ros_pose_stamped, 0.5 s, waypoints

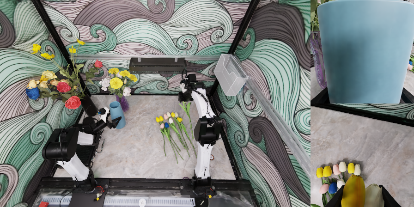R 514 -254 195, 45 13 -88, 23 -97 -3, 49. L 403 213 154, 75 -66 -5, -66 -75 3, 86. Camera -128 -65 886, 66 1 -75, 1 -100 0
right_pose: {position: {x: 0.5139, y: -0.2544, z: 0.1954}, orientation: {x: -0.964, y: -0.106, z: -0.238, w: 0.044}}
right_gripper: {position: 0.0494}
left_pose: {position: {x: 0.4032, y: 0.2130, z: 0.1543}, orientation: {x: 0.682, y: -0.247, z: 0.640, w: 0.252}}
left_gripper: {position: 0.0865}

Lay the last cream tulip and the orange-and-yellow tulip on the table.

right_pose: {position: {x: 0.5144, y: -0.2812, z: 0.1215}, orientation: {x: -0.984, y: -0.094, z: -0.152, w: 0.022}}
right_gripper: {position: 0.0385}
left_pose: {position: {x: 0.4284, y: 0.2494, z: 0.1599}, orientation: {x: 0.694, y: -0.181, z: 0.673, w: 0.183}}
left_gripper: {position: 0.0701}
